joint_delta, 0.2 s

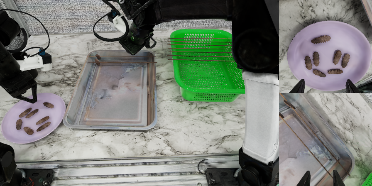R joints 38 114 93 -32 7 -16, 426 0 133, 54 26 -80, 70 -66 26, 31. L joints 2 78 59 -69 0 40, 222 313 109, 2 -1 -100, -61 -79 -1, 58. Camera -124 -39 500, 66 2 -75, 0 -100 -2

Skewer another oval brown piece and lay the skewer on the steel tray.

R489449483450577630501 L492524495537507452499
